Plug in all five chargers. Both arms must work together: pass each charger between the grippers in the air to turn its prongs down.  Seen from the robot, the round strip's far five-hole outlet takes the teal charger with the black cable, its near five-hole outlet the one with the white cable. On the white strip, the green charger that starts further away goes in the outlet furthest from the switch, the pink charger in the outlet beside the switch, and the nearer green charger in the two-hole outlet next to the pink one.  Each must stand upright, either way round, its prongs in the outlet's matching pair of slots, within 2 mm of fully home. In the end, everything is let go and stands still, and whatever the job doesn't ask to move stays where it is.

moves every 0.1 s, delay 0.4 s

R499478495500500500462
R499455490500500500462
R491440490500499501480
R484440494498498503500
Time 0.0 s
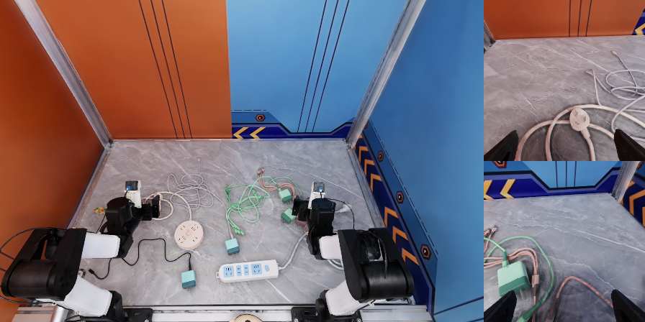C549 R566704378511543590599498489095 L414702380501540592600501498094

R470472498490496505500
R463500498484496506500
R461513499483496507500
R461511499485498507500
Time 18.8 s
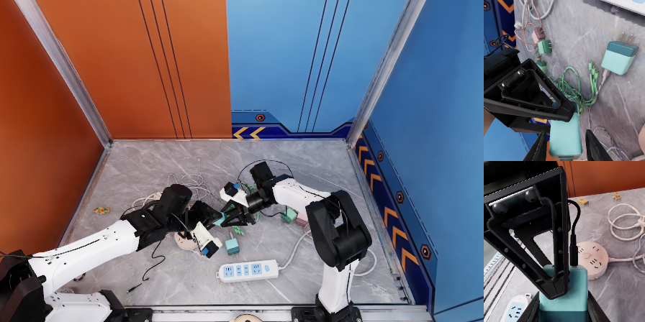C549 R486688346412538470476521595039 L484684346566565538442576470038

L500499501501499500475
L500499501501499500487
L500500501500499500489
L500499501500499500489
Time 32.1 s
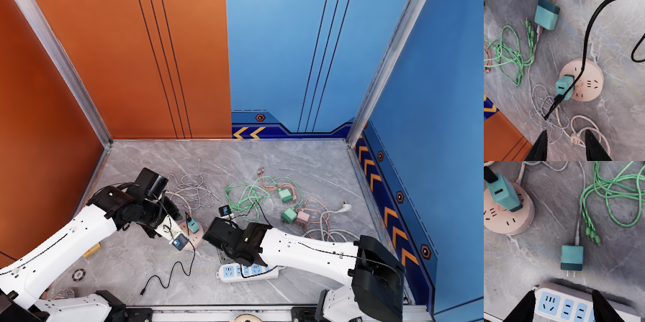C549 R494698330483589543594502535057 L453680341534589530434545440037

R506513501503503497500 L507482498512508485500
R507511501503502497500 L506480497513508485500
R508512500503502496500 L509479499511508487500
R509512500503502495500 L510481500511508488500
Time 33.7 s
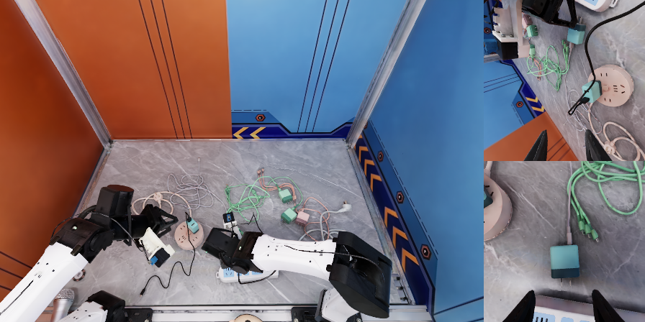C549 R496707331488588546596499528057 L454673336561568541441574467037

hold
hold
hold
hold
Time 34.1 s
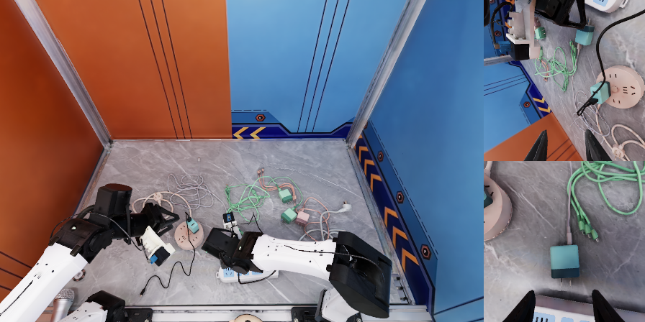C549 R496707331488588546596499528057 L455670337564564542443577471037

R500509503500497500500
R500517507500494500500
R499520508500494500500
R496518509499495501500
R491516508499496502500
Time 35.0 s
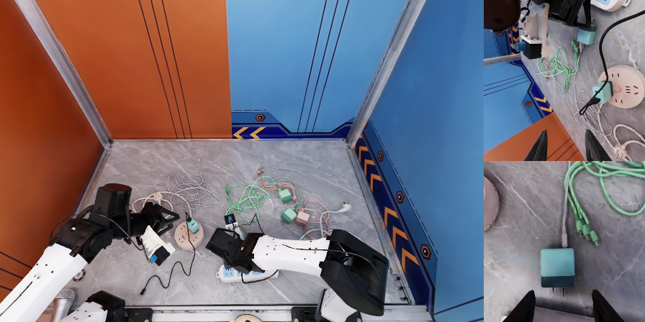C549 R497713333488588546595497532057 L455670337564564542443577470037

R495510505
R495511504
R495511504
R495511504
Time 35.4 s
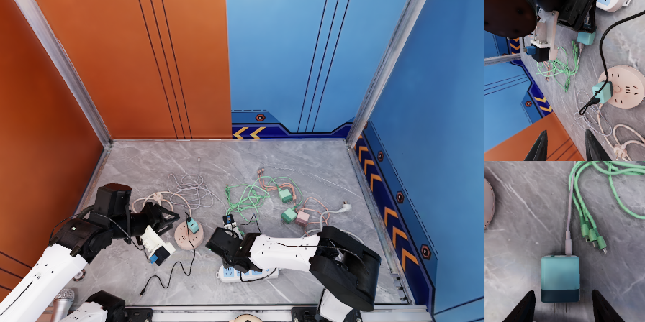C549 R496717335487588546595497532057 L455670337564564542443577470037

R496510503
R497507502
R497504500
R497503500
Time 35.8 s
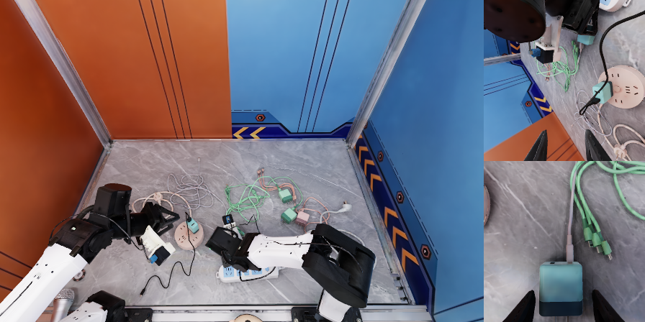C549 R496719336487588546595497532057 L455670337564564542443577470037

R497503500
R498503500
R499503500
R499502499
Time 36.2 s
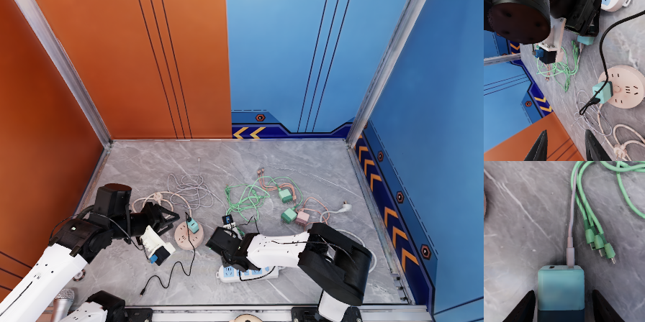C549 R495720337486588546595497532057 L455670337564564542443577470037

hold
hold
hold
hold
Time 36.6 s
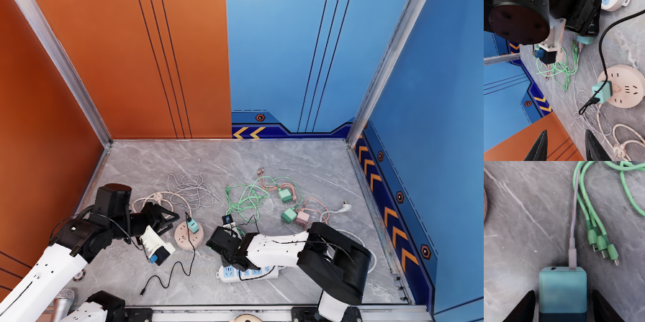C549 R495721337485588545594499533057 L455671337564564542443577470037

R500500500500500500471
R500500500500500500471
R500500500500500500484
R500500500500500500489
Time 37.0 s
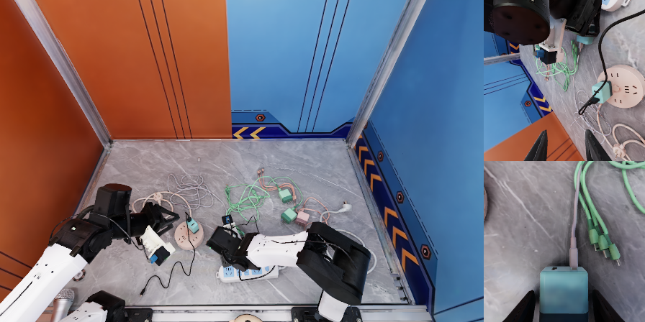C549 R495721336485588545594499533057 L455671337564564542443576470037

R500500500500500500489
R500500500500500500489
hold
hold
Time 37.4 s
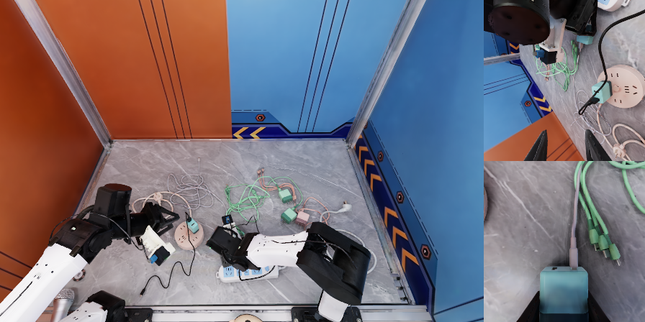C549 R495721336485588545594499533039 L455671337564564542443576470037

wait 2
R500485500
R500470500501500501490
R500468500
R496454504507500503490
R493446507512500506490
R494450509513501505490
R494445511517500506490
R493442513521500507490
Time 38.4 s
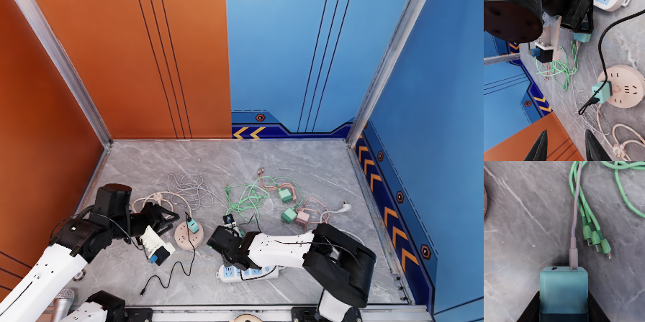C549 R496717336486589544594498533039 L455671337564564542443576470037

R494448512519500506490
R494452512517496508490
R493458513514491509490
R492464513511485511490
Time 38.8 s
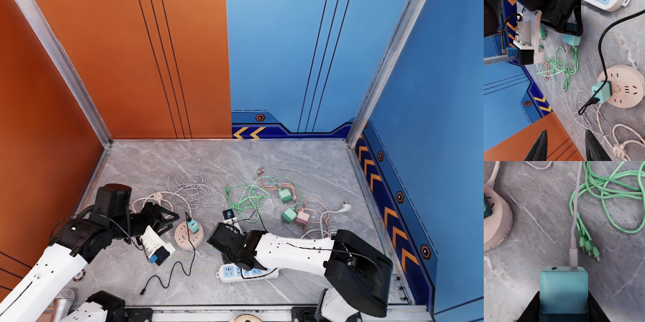C549 R495706337482583553594499534039 L455671337564564542443576470037

R492470512508480512490
R489475510506476513490
R484475506505473513490
R480473504505470514490
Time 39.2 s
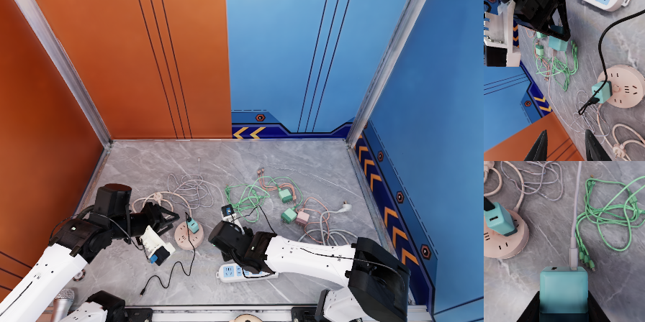C549 R494696339473575560591500541039 L455671337564564542443576470037

R478471503505469515490
R479470502505469516490
R479470500505468516490
R479470499505468516490
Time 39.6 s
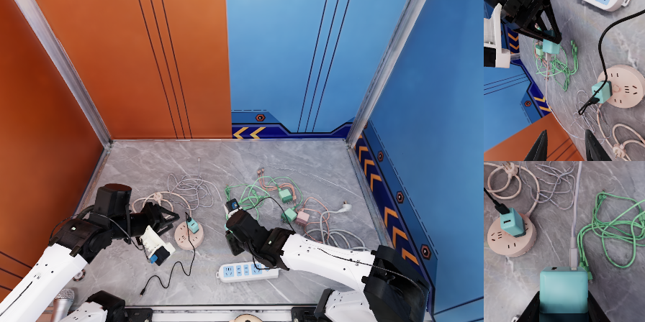C549 R495695342456573553581507558039 L455671337564564542443576470037

R479470498506467516490
R479471499505467516490
R479468500506467517490
R478462502507467518490 L511500500
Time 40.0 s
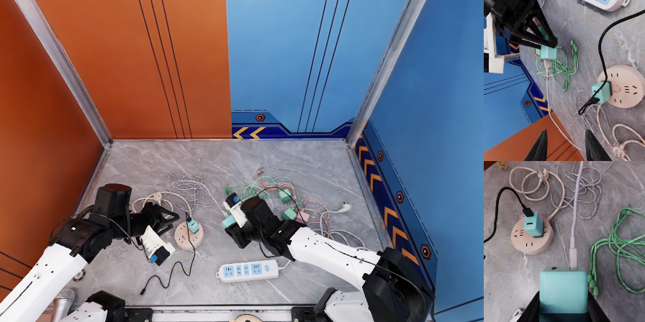C549 R494692344438568539564515576039 L455671337564564542443576470037

R479460501507467518490 L522500500
R481462499507467518490 L531500501
R484466496505467516490 L532498505
R487469494504467516490 L531497510501495499500
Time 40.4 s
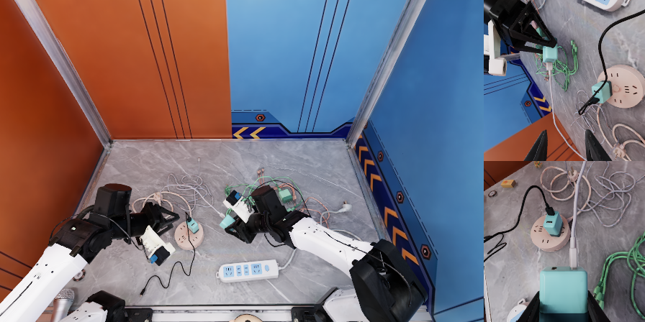C549 R492692345424562520541522588039 L455671337564564542443576470037

R489470493503467515490 L532494511502494498500
R492474491502475513490 L522490512503494497500
R494475489501477512490 L521485513505495496500
R496477487499478511490 L520482513505495496500
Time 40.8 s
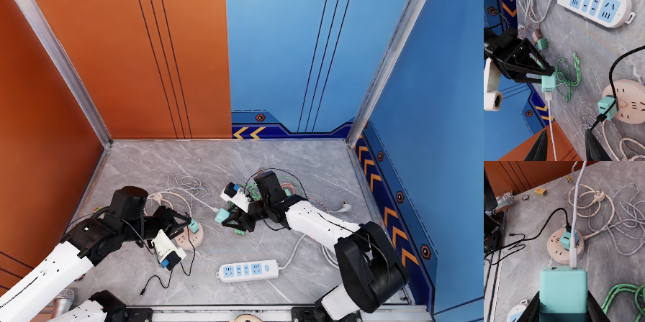C549 R488687348415553500513522597039 L466673334564567537440574470037

R496477492499479511490 L523482512505496496500
R498479491498485510490 L519481511505497495500
R500482488497490508490 L516481511505497495500
R500482487497493507490 L515481511505497495500
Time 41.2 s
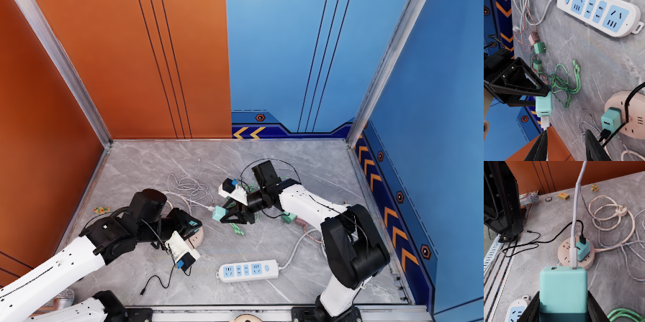C549 R486684348413547482491520597039 L472676335562569537439572468037

R499482492497495507490 L517481509505498495500
R498482494497497506490 L517481509505498495500
R497482496497497506490 L516481509505498495500
R498484497497498505490 L516480510505498495500
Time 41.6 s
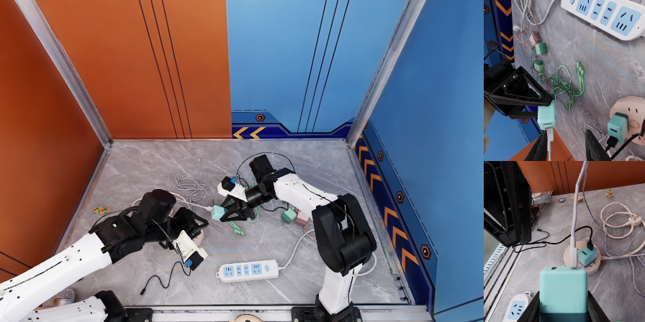C549 R486683348414544473480519596039 L476676335562569538439572467037

R498488498498499504490 L515481510505498495500
R500494498498499503490 L512481509505498496500
R500498498 L510481508505499496500
L508481508505499495500
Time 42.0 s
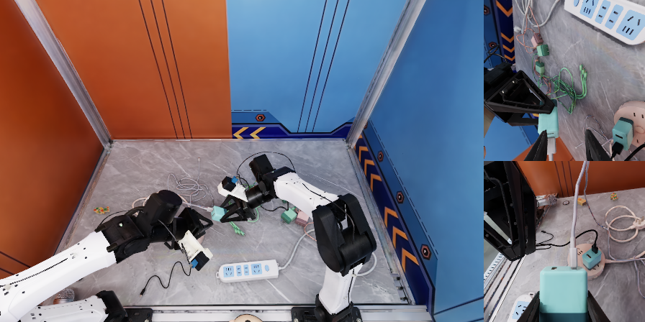C549 R486680347414541471477520595039 L479676335562569538439572467037

L507482508505499495500
L507483508504499495500
L507483507504499496500
L506484506504499496500
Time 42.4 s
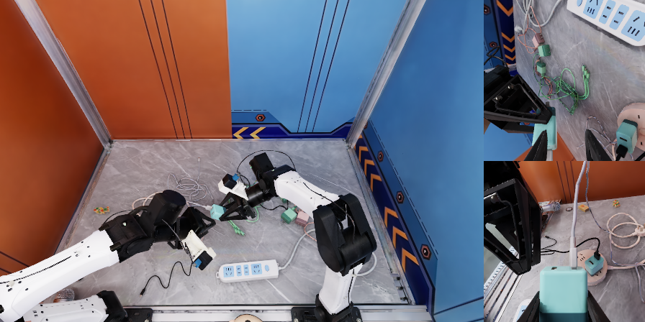C549 R485678346413538469476521595039 L480675335562569539439573468037

L505489505503499497500
L503496502
hold
hold
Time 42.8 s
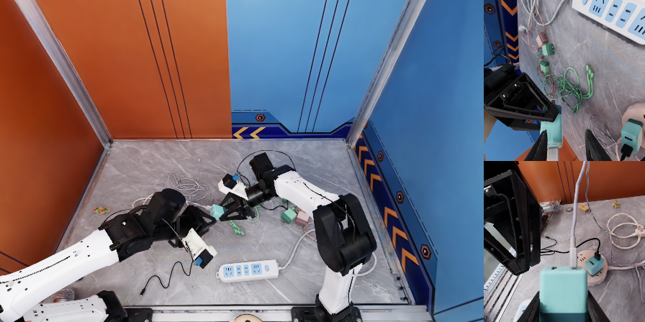C549 R485678346413538469476521595039 L481672337563566541442575469037

hold
hold
L501503507499500500500
L502505512498500500500
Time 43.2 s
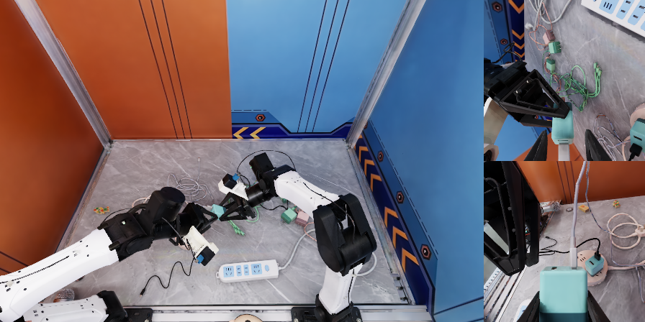C549 R485678346413538469476521595039 L482671337564564542443576470037

L503505515
L502504513498502498500
L503502510499504498500
L504501507499505498500
L505501506500505498500
L504502505500505498500
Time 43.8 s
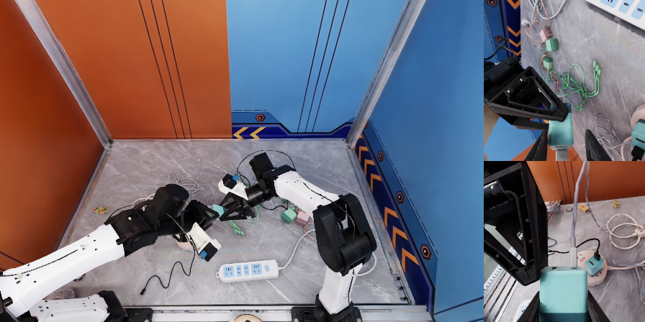C549 R485678346413538469476520595039 L483674341562566542443575467037

L503502506500504498500
L502502504500504498500
L502501502500504499500
L502499499500504499500
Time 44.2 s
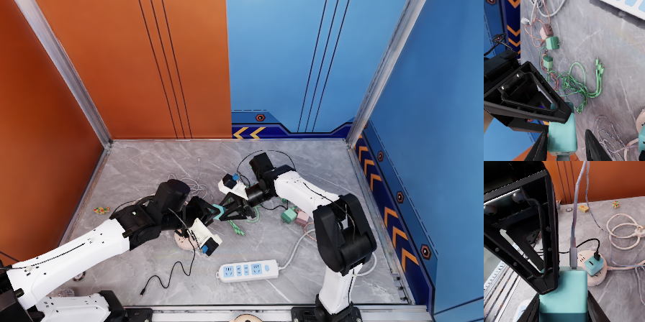C549 R485678346413538469476520595039 L483675344563566541443575467037

L501500498499503499500
L501500499499503499500
L500500499
hold
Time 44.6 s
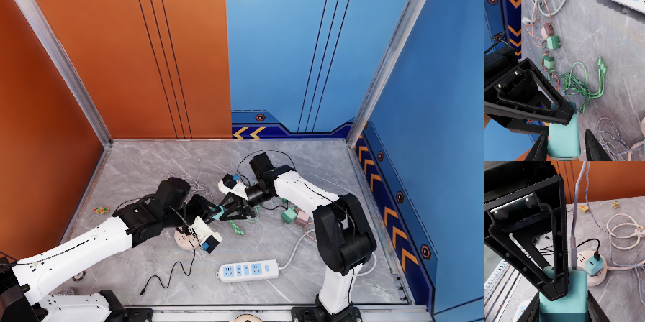C549 R485678346413538469476520595039 L484675346564565540443576468037

hold
hold
hold
hold
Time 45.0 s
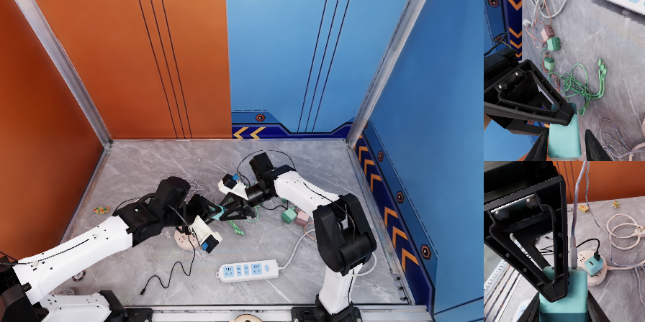C549 R485678346413538469476520595039 L484675346565565539443576468037

L499500500500499500476
L499501500500499501476
L499501500500499501487
L500500500500499500489
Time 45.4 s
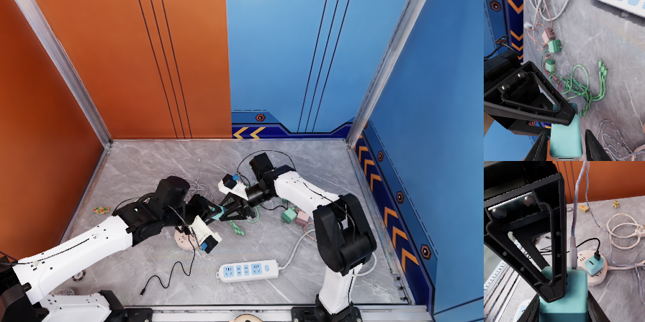C549 R485678346413538469476521595039 L484675345566565538443576469037

L500500500500499500489
L500500500500499500489
hold
hold
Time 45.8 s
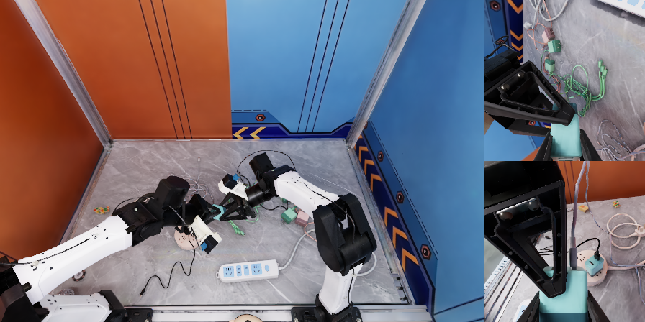C549 R485678346413538469476520595039 L484675345566565538443576469025

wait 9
R500501500500500499518
R500501500500500499518
R500501500500500499514
R500500500 L501500498
L501500497501503500490
L501500497501503500490
R513493504 L502500497501503500490
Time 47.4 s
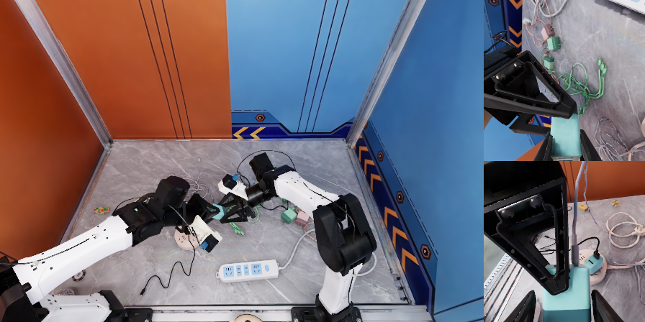C549 R486679347413539470476520595056 L484675346565565540444576466025

R526487509 L501500497501503500490
R527486511 L501500498
R530489513500504500500 L501500498
R530495508498506498500 L501500498
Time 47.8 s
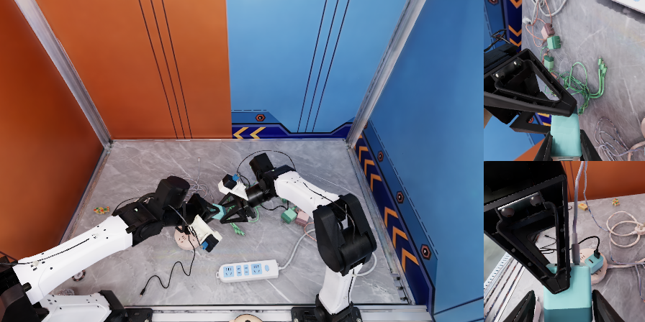C549 R486679346413539469476521595056 L484675346565565540444576467025

R531500511497512494500 L492507494497498506490
R532504515497517491500 L482513492495493512490
R531506515497521488500 L473519489493490518490
R529507517498523487500 L467521489492487522490
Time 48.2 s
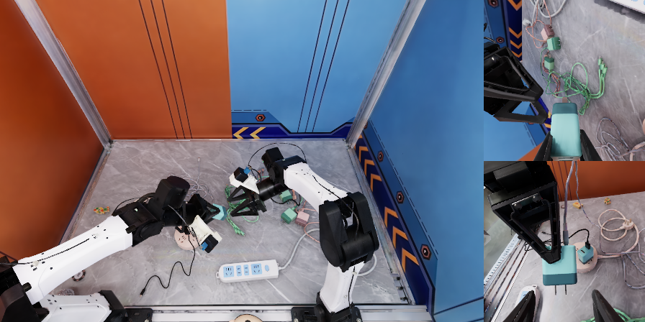C549 R496676351412541474481521596056 L484675346565565539443576469025

R529509521498524487500 L464521491492485523490
R529511524498525487500 L462520492492484524490
R530512526498526487500 L460521491492483525490
R531512526498526486500 L459523490492483526490
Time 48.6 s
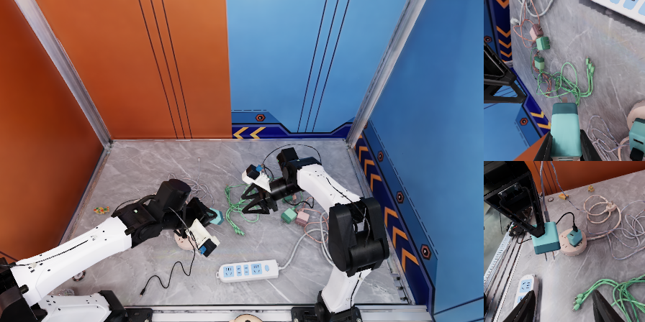C549 R507678356414550490504525597056 L478680342554575538435565462025

R532510526499527486500 L459525490491483527490
R533509527500527486500 L458526489491483528490
R533509526500527486500 L458524491492483528490
R534509527500527486500 L458522492492483528490
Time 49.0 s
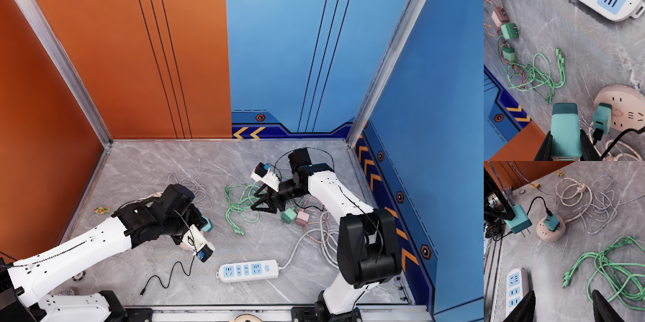C549 R515683361422562507530527592056 L470685339534586538429550450025

R534509527500528486500 L460521501492483528490
R535509527500528486500 L462521508492484528490
R536508527501528486500 L464521514492484528490
R537507528502528486500 L464520517492485529490
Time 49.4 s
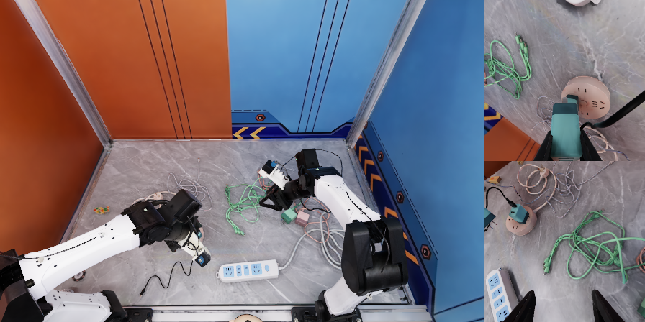C549 R523686366434572521551524582056 L463691337513593534427532440025

R538507528502528486500 L468512511494488523490
R538507529502528486500 L473505503496492518490
R537512528502527487500 L477499496498495513490
R534516529502526487500 L480497495498497511490
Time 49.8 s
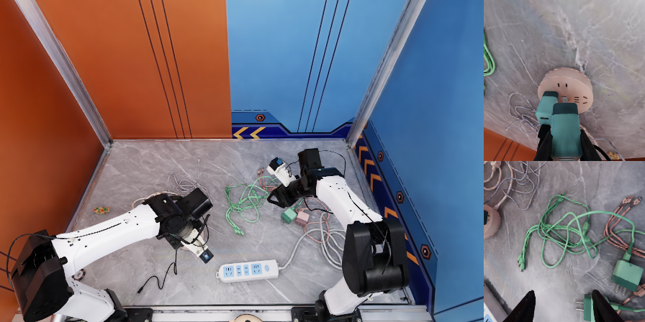C549 R534691373454582533575516564056 L458699342488596526432511428025

R526511525503520491500 L481498496498497510490
R517513520504514494500 L482499496498497510490
R511512516505509497500 L484499496498498509490
R507516514505506498500 L486501496498498508490
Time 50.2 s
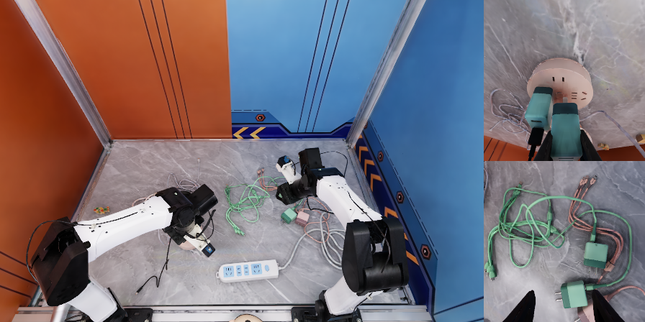C549 R542695377472588538588507548056 L456699343483595525433508426025

R505517512504504499500 L490501496497499506490
R504514512504504499500 L493501497498499503490
R504510513505503499500 L497501498
R504508513505503499500 L499501498
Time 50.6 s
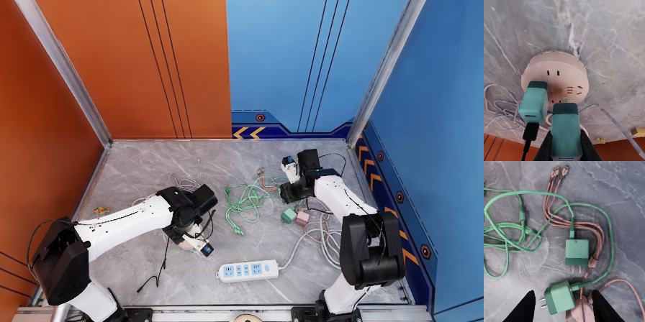C549 R545700379480589540592503539056 L453699343477594525434504425025

R503509512505503500500
R503509511504503500500
R503508510504503500500
R503505510504503500500
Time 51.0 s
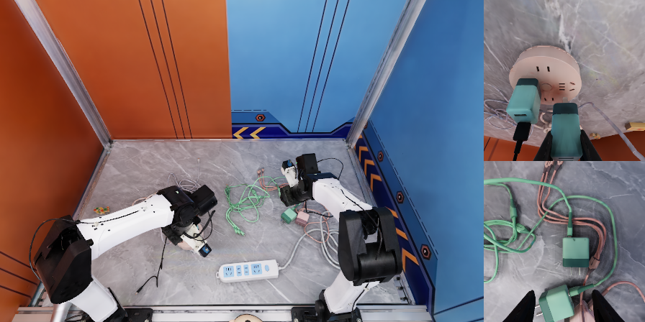C549 R546704379481589541592502538056 L452699342474594523435501424025

R503502510504503500500
R503501509504503500500
R503501509504503499500
R503501509504502499500
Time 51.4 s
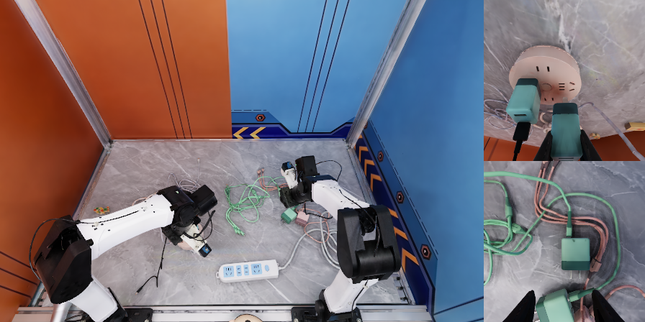C549 R546706379481589541592502538056 L452699342474594523435501424025

R503501509504502499500
R502501507503502500500
R502501505
R501500503
